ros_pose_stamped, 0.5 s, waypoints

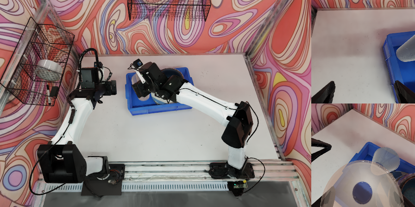R 358 117 232, 59 48 -65, 64 -77 1, 78. L 377 298 188, 70 -1 -72, -1 -100 0, 89. Camera -113 47 896, 48 1 -88, -1 -100 -1
right_pose: {position: {x: 0.3582, y: 0.1168, z: 0.2317}, orientation: {x: -0.853, y: -0.309, z: -0.397, w: 0.138}}
right_gripper: {position: 0.0779}
left_pose: {position: {x: 0.3771, y: 0.2980, z: 0.1881}, orientation: {x: 0.927, y: -0.004, z: 0.376, w: 0.002}}
left_gripper: {position: 0.0889}

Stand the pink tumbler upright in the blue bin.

right_pose: {position: {x: 0.3537, y: 0.1335, z: 0.2438}, orientation: {x: -0.836, y: -0.324, z: -0.414, w: 0.156}}
right_gripper: {position: 0.0549}
left_pose: {position: {x: 0.3771, y: 0.2979, z: 0.1881}, orientation: {x: 0.927, y: -0.003, z: 0.376, w: 0.002}}
left_gripper: {position: 0.0902}
